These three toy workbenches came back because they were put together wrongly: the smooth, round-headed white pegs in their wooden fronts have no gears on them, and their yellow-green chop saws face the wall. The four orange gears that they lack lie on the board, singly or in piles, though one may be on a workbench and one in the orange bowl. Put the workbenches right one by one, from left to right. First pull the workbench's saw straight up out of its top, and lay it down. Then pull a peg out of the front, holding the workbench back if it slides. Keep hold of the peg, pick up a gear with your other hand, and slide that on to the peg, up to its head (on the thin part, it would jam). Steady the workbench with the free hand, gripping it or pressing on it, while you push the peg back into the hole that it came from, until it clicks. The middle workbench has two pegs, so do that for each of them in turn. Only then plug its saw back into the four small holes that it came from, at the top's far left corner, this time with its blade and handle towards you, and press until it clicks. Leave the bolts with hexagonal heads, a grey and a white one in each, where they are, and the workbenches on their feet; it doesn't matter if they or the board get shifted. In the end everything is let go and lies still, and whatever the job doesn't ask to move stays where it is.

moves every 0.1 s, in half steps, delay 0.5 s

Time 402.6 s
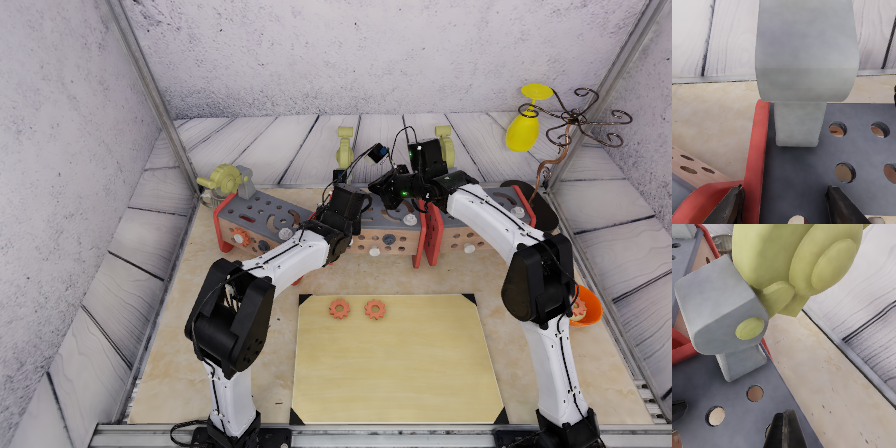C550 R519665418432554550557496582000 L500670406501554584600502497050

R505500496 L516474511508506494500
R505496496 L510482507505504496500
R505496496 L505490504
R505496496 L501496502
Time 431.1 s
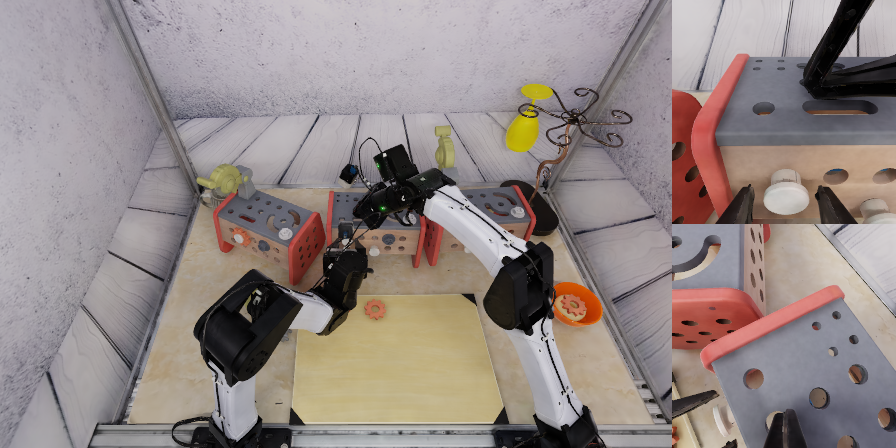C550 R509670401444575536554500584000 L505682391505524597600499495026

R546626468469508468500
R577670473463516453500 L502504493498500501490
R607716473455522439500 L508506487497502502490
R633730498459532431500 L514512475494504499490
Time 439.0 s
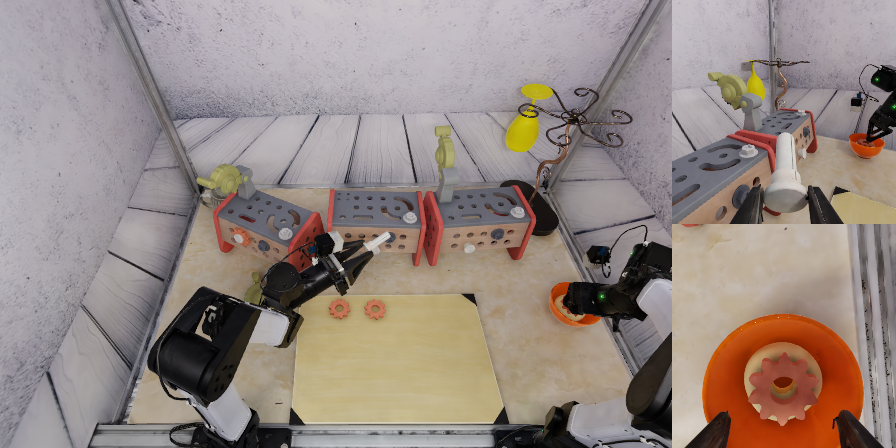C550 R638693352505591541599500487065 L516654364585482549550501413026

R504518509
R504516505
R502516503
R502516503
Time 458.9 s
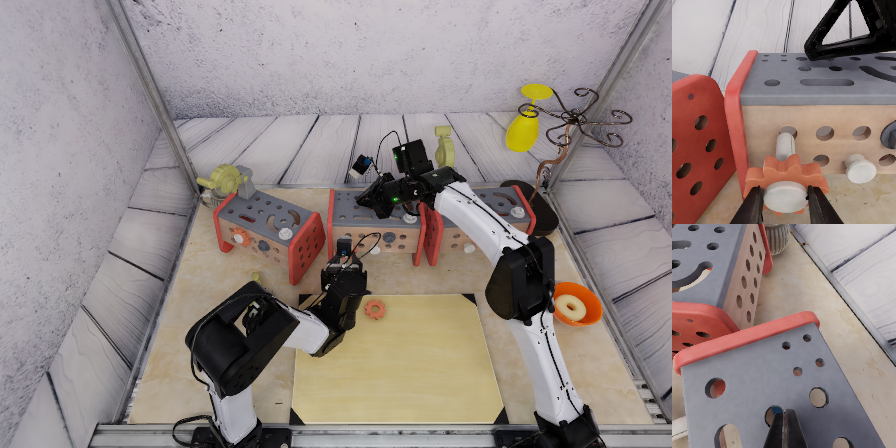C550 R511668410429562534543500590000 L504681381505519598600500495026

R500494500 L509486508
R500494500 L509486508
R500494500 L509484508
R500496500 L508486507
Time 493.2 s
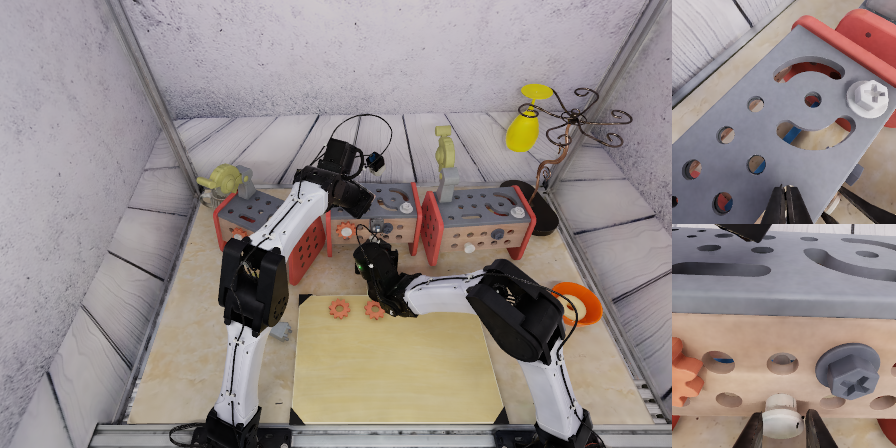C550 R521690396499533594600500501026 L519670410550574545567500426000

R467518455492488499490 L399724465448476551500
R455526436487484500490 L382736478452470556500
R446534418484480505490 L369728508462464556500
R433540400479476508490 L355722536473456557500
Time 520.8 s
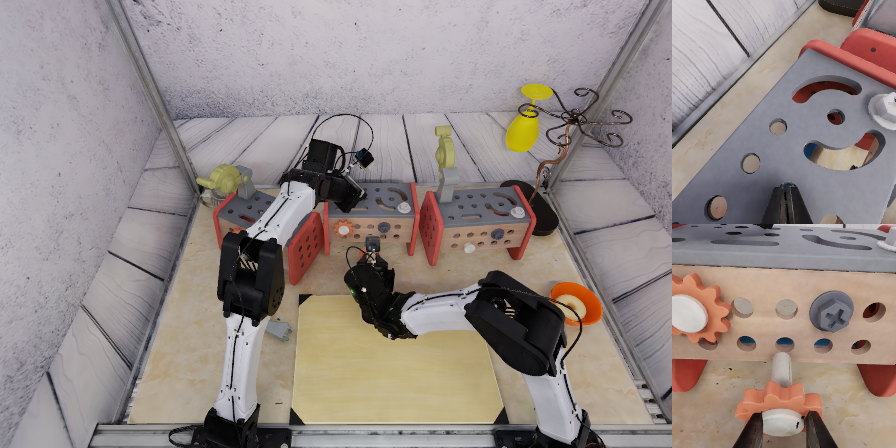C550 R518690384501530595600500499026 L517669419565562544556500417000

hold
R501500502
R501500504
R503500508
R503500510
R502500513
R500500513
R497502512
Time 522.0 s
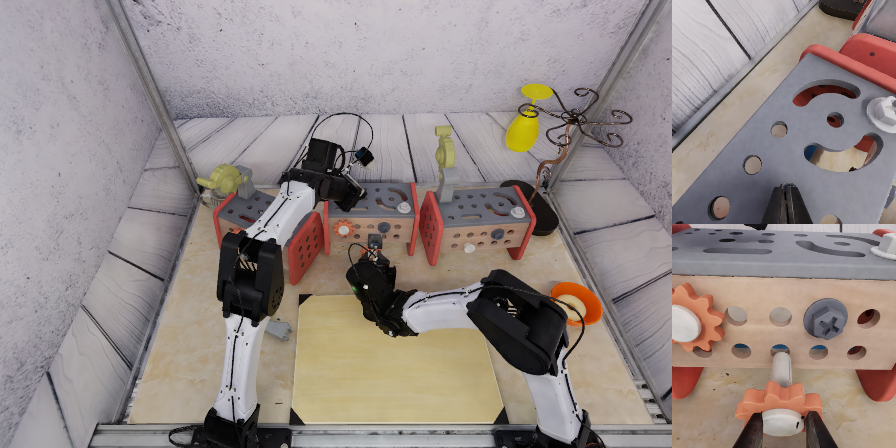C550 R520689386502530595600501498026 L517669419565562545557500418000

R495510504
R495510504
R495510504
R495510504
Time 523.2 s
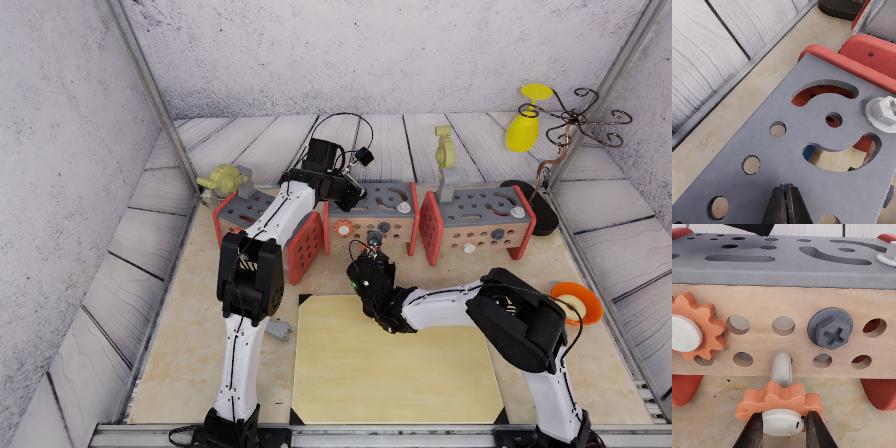C550 R519689387501529596600501499026 L517669419565562544557500418000

R502506499
R502504499
hold
hold
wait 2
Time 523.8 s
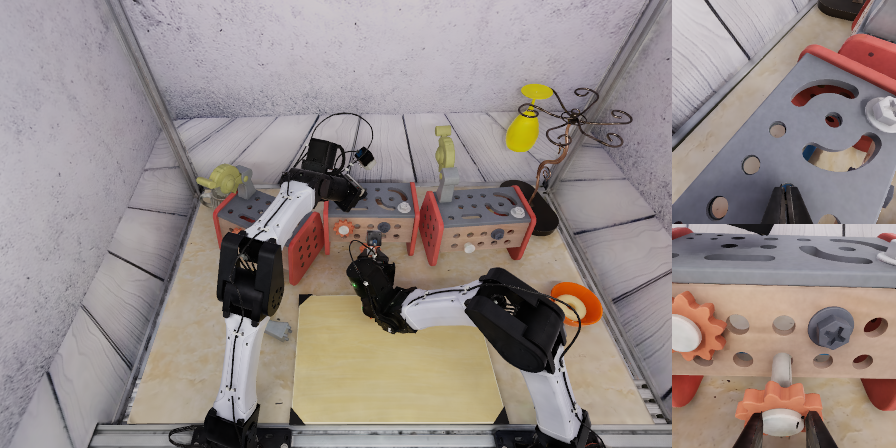C550 R519689387501529596600501498026 L517669419565562544557500418000

hold
R502502496
R502502496
R501502494
R502504493
R502504496
R502504499
R503504500
R502504503
R502504506
R502504506
R501504504
R498504504
R498504504
R498504504
R498504501
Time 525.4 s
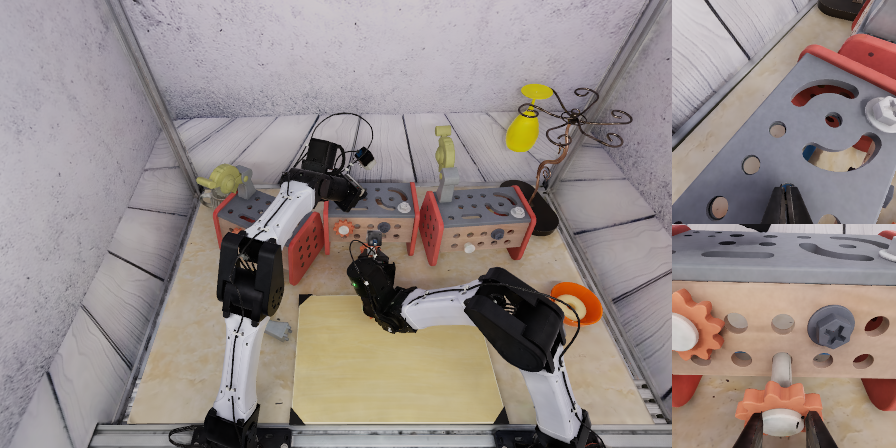C550 R519689388501529596600501498026 L517669419565562544557500418000

hold
hold
R500504500
hold
hold
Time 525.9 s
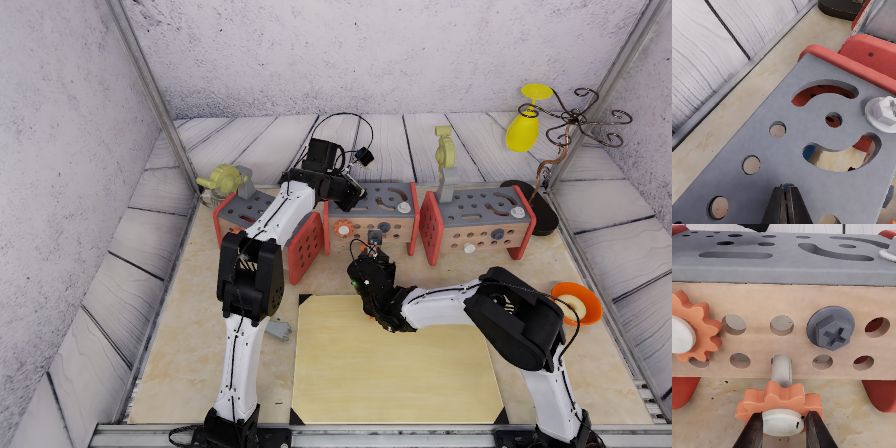C550 R519690388501529596600502498026 L517669419565562544557500418000

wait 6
R500502500497500500490 L500502500
R501500502493500498490 L502512499498500501500
R500498503489500498490 L502520499
R501498504484500499490 L502548489488502504500
R502496506483500500490 L498568481480500507500
R502498509484498502490 L493602463467500512500
R503498510487498502490 L486644441450500520500
R502500513491498504490 L480674420436500525500
R501502514494498502490 L474702402424500529500
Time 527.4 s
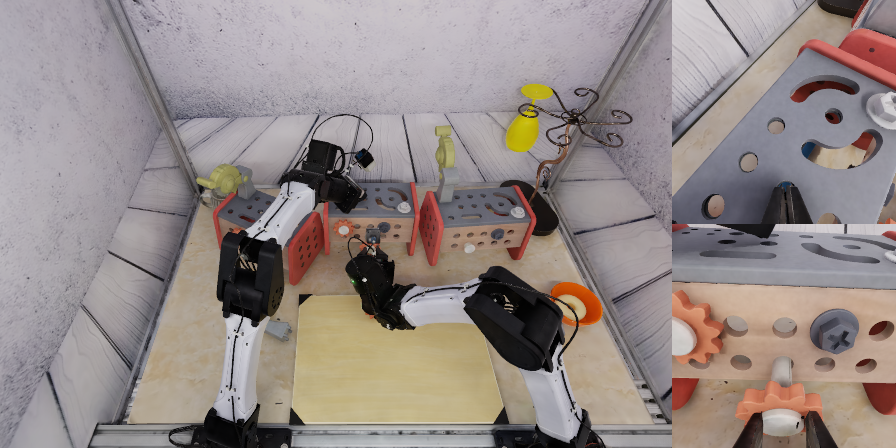C550 R519689389502531595600500498026 L517671418565563543557499418000

R502504516 L474700402425500530500
R500504520 L474700402425500530500
R500504517 L480666423438500524500
R502504516 L487632442450500520500
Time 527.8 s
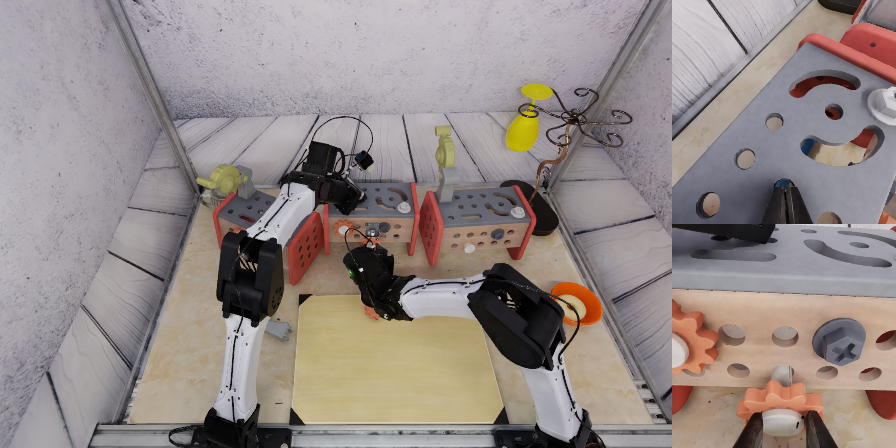C550 R519689392502537593600499498026 L517672418565563543557499418000

R502502509 L492586466467500512500
R499504506 L499540488485500506500
L503514500494500502500
L506490511503500498500
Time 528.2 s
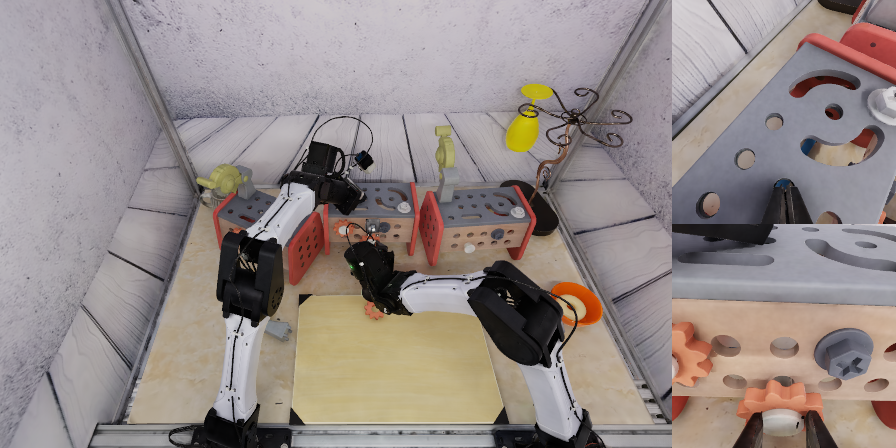C550 R519690394502537593600500498026 L517672418565563543556499417000

L505486514
L506484515508500497500
L505488514506500498500
L504498509
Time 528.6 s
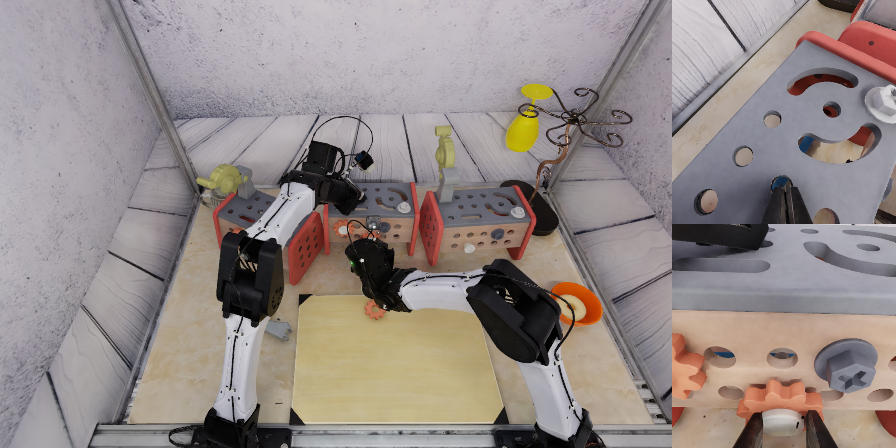C550 R519690396502537593600501498026 L516672417564564542556498417000

L504500509
L504498509
L504498509
L504498509
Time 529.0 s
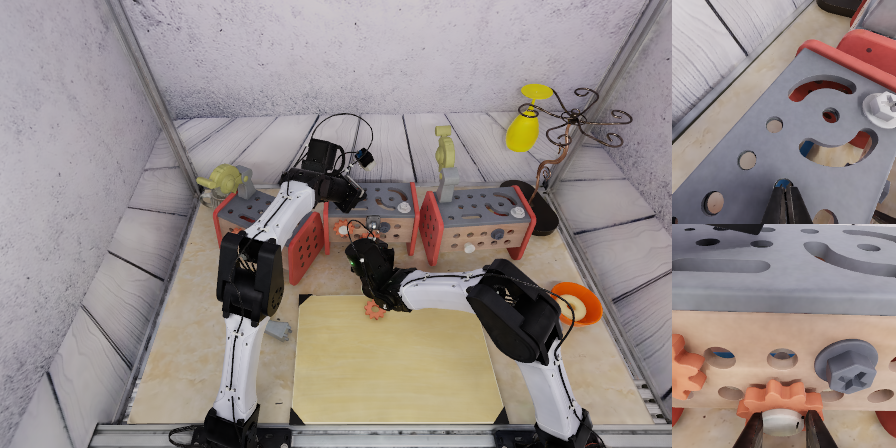C550 R519690396502538593600501498026 L517670418565563543556499417000

L504498509
L503502508
L502506506
L502512503
L501514502
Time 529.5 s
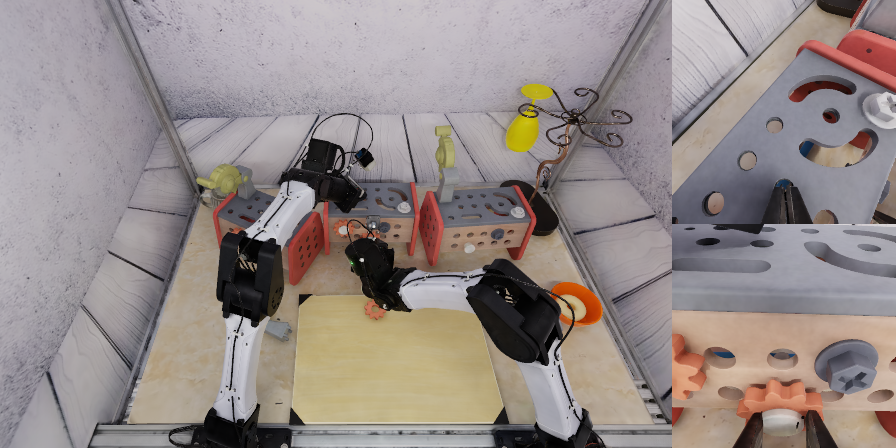C550 R519690396502538593600500498026 L517669418565563543556499417000

L501514502
L501514502
L501514502
L500512500
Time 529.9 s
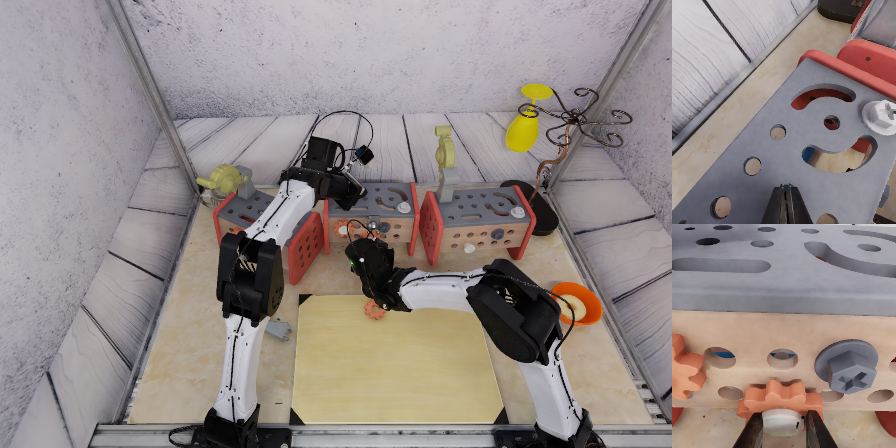C550 R519690396502538593600500498026 L517668419565561545556500417000

L502504499
hold
hold
hold
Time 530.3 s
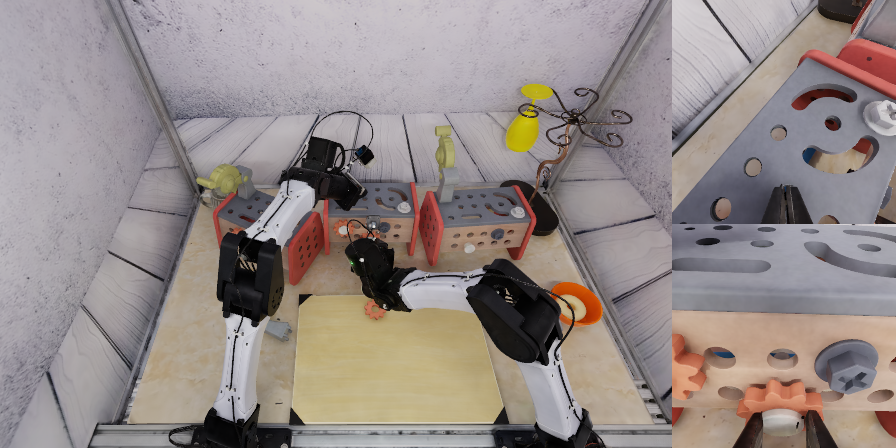C550 R519690396502538593600500498026 L517669419565562545556500417000

R502502503 L500494500
R503502508 L500492500
R505502524 L496488508500494500500
R509502538 L491488514498490501500
R510500557 L481496532498478501500
R511500569 L473506547498468504500
R509500573 L464518559498458504500
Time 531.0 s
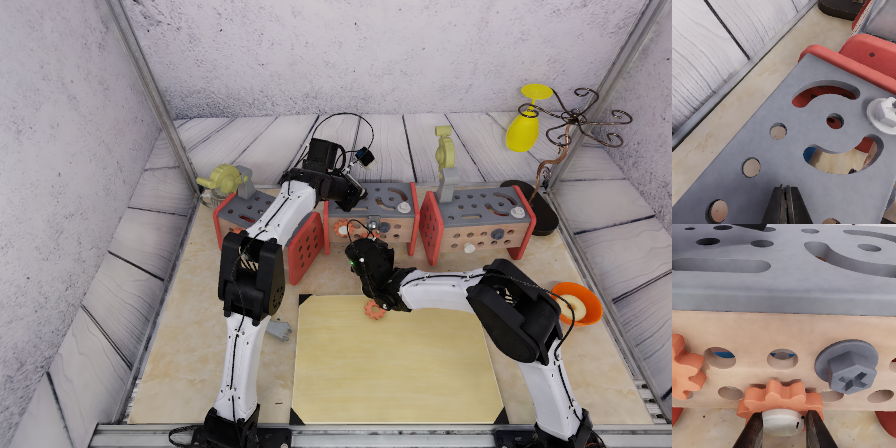C550 R519690396502538593600500498026 L517669419565562544556500417000

R509502573 L457520569501450502500
R508502571 L452516573504448499500
R510500570 L449506575508446497500
R510502570 L446500575509444496500
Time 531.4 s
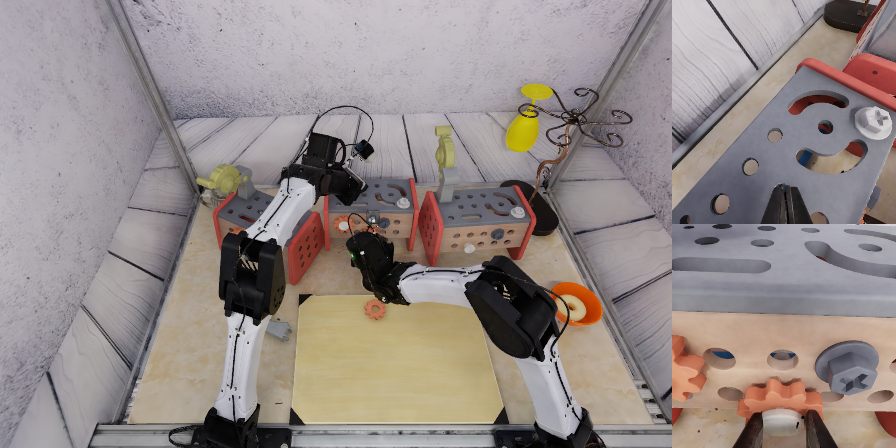C550 R519689402501539592600500499026 L517665423563560549561501421000

R510502570 L446494575512444493500
R509502566 L444492569514444492500
R509502563 L444492566513446490500
R510502550 L451498554511456492500
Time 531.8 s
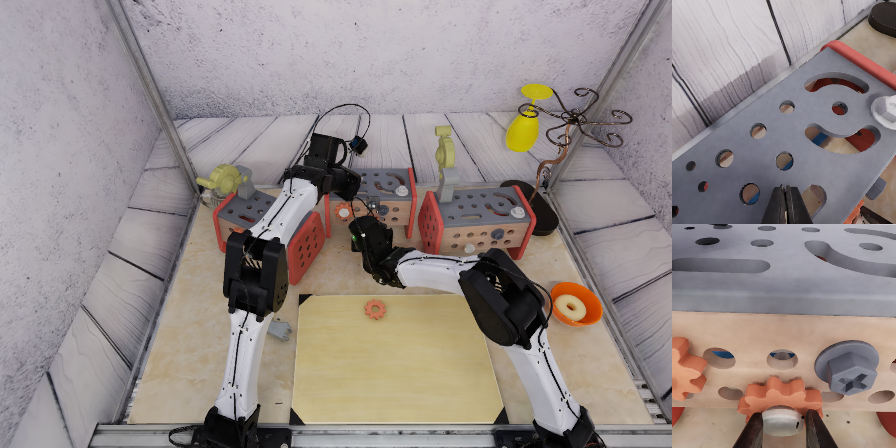C550 R520689414501539592600501499026 L512669431551560561576501436000

R509502543 L458504544510464493500
R510502530 L469508528509476496500
R511502524 L477510519506482498500
R510502517 L480512513504488499500
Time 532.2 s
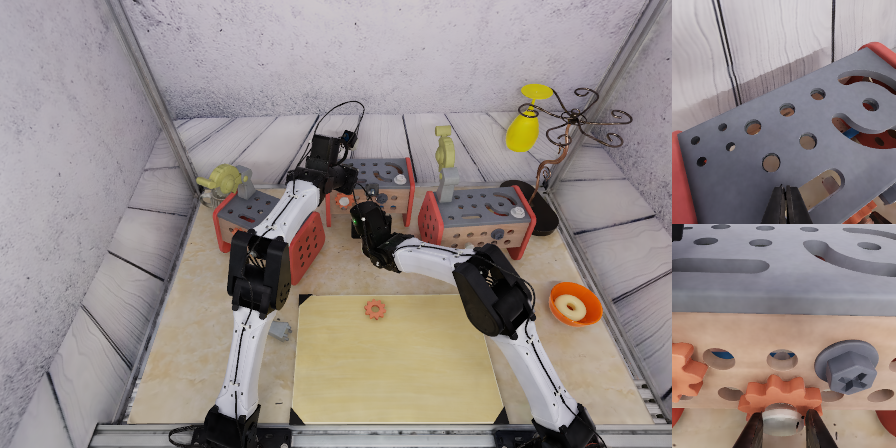C550 R520689424500539592600501499026 L507669440537556574589500455000

R511502514 L482514509501490502500
R510502510 L482516506500492503500
R510502510 L484516505500492503500
R510502510 L484516505500494503500
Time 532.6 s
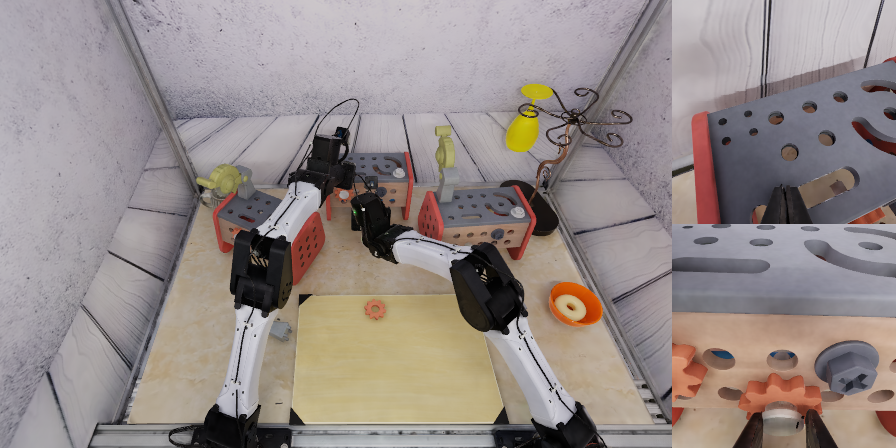C550 R520689429500539592600501500026 L504669444530552580594499465000

R510502510 L484516505500494503500
R510502510 L487514502500494503500
R510504507 L490508503
R509502506 L492502503
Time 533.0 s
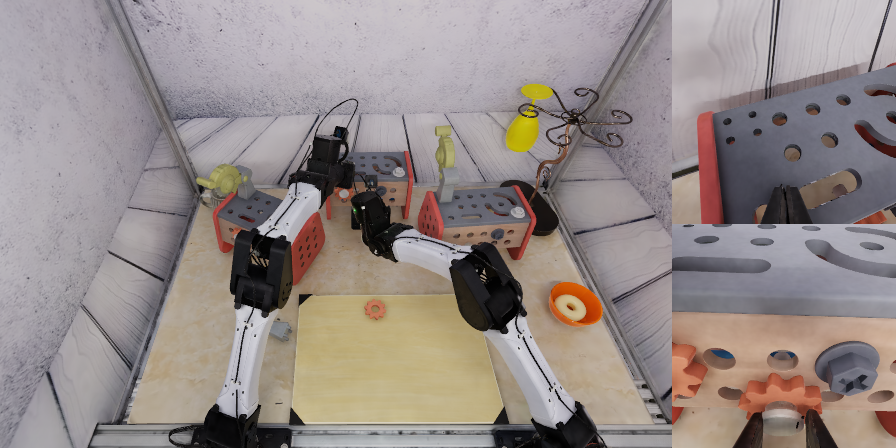C550 R520689429500540592600500500026 L504668445529551581594498467000

R508502504 L495498504
R507502502 L497498502
R507502502
R506502501
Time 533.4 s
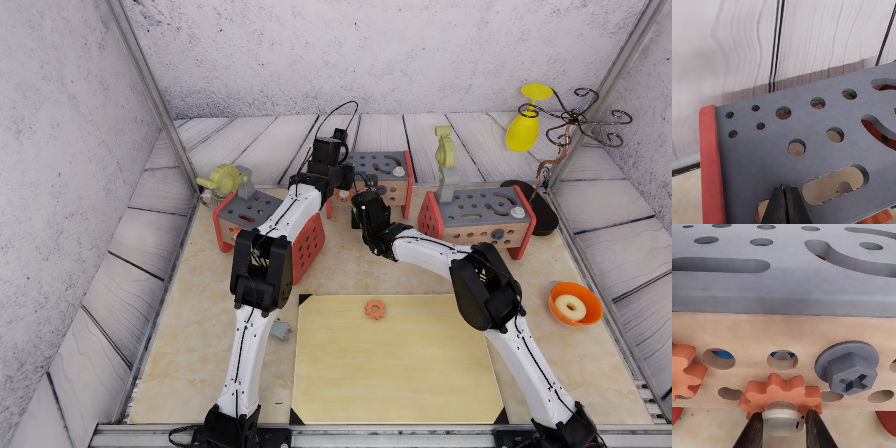C550 R520689430500539592600501500026 L503671445527552581595499469000

R506502501
R506502501
R506502501
R506502501
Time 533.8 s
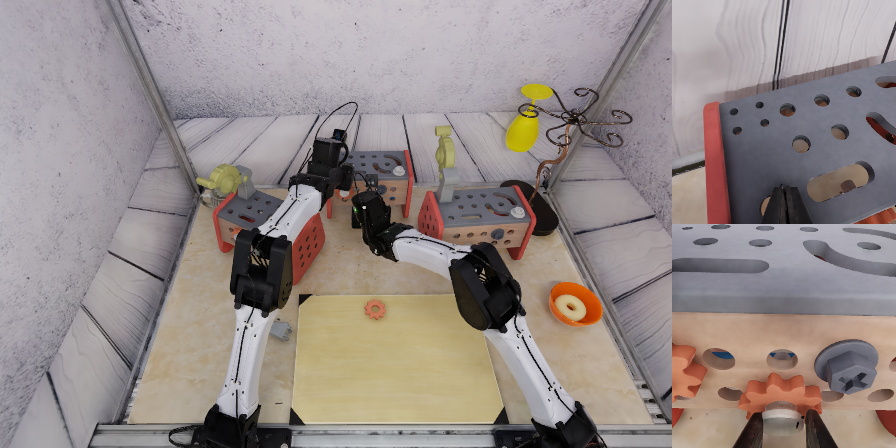C550 R520689431500539592600501500026 L503671445526551582595500470000

R504502499
R504502499
R504502499
R506502501
R506502501
R505502504 L501498502
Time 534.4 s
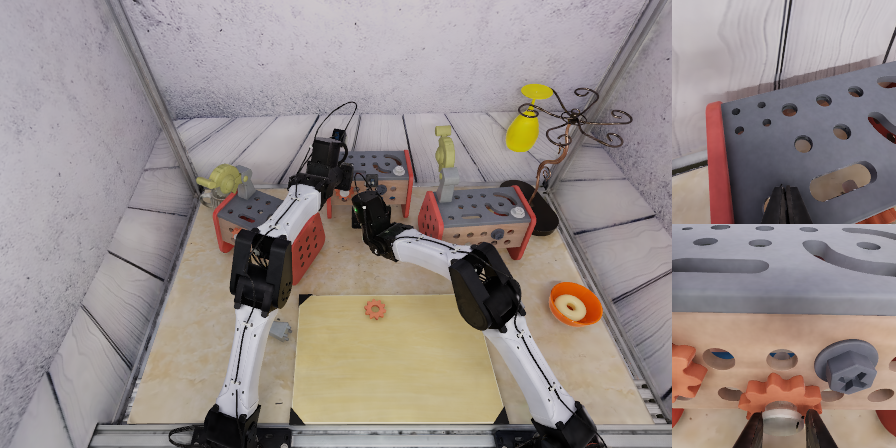C550 R520689431500538592600501500026 L502671445526551582595500470000

R504502509 L502496509
R505502516 L501492514
R504500519 L499490518
R502500519 L496492518
R498502517 L495496514
R495502514 L496502508496500501500
R493502508 L497510500494500502500
R491502502 L499512496494502502500
R493502500 L502508496
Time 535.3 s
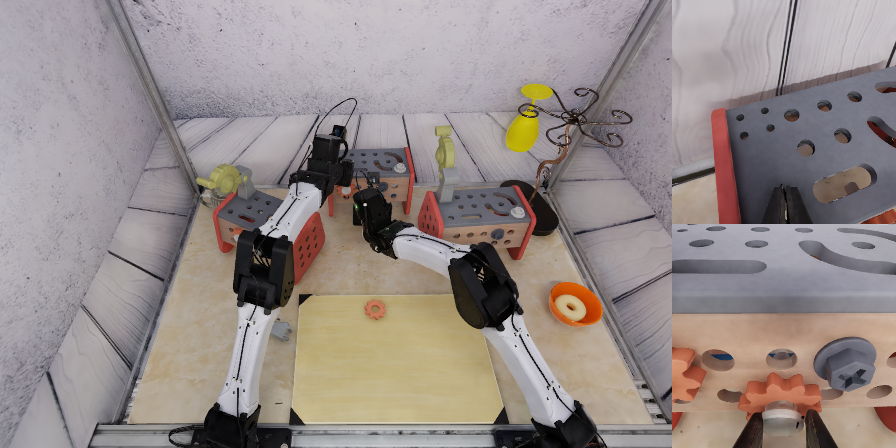C550 R521689434502538593600501498026 L502668449526549583596500470000

R493502500 L502504496
R493502500 L502502496
R493500500 L502502496
R493502500 L502502496
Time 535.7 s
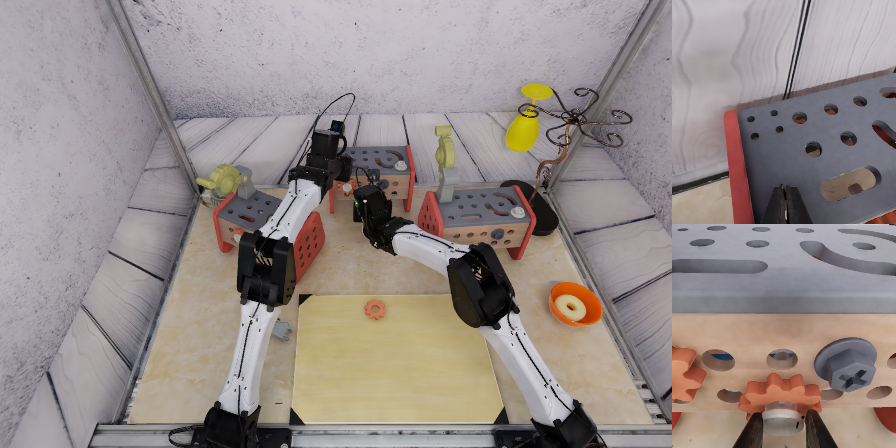C550 R522689436502538592600500497026 L501668451525549583596500471000

R493502500
R493500500
R492502499
R494500499
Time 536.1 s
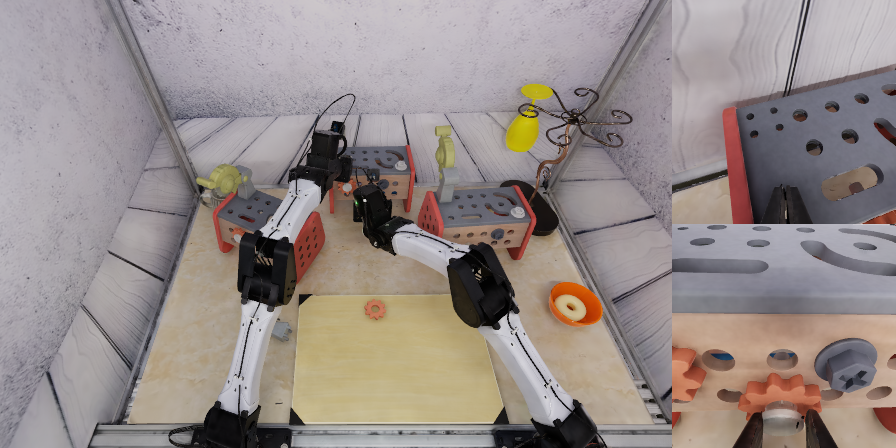C550 R522689436502538592600500497026 L501668451525550583596500471000

R494502499
R493502498
R493502498
R496502498
